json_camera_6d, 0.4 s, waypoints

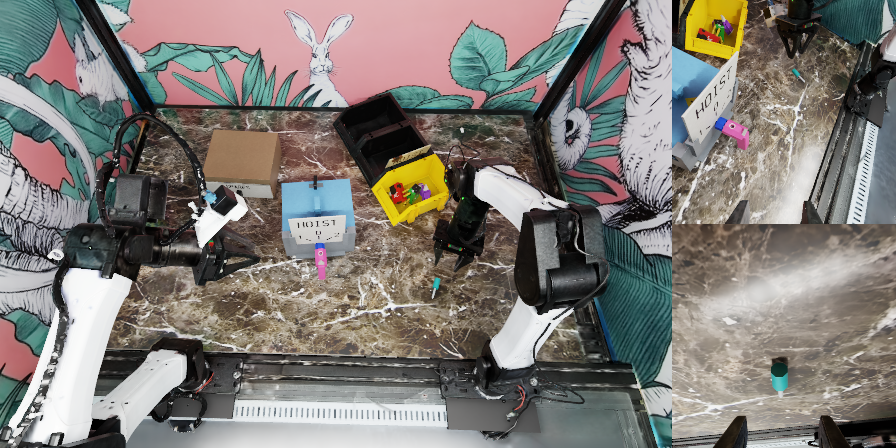R 248 88 874, -14 74 65, 93 33 -18, 37. L -148 49 661, 81 10 57, 39 62 -67, 29. Camera 875, 0 -47 -88
{"right": {"position": [0.248, 0.088, 0.874], "rotation": [0.350, -0.580, 0.735, 0.926, 0.330, -0.181], "gripper": 0.037}, "left": {"position": [-0.148, 0.049, 0.661], "rotation": [0.428, -0.774, -0.467, 0.394, 0.624, -0.675], "gripper": 0.029}}

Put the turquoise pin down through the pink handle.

{"right": {"position": [0.244, 0.092, 0.868], "rotation": [0.336, -0.556, 0.760, 0.929, 0.327, -0.172], "gripper": 0.038}, "left": {"position": [-0.148, 0.049, 0.661], "rotation": [0.428, -0.773, -0.467, 0.393, 0.625, -0.674], "gripper": 0.030}}
